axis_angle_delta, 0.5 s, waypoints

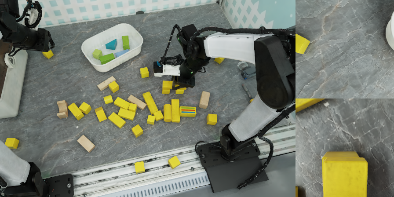R 275 -194 48, 10 31 -94, 97 -26 2, 28. L 455 237 167, 49 -18 -85, -33 -94 1, 40. Camera -117 -3 701, 47 -10 -88, -21 -98 0

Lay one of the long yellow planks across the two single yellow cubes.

right position: -0.1 0.3 0.2; rotation: 0.62 0.61 0.49 1.1; gripper: 0.0
left gripper: 3.9
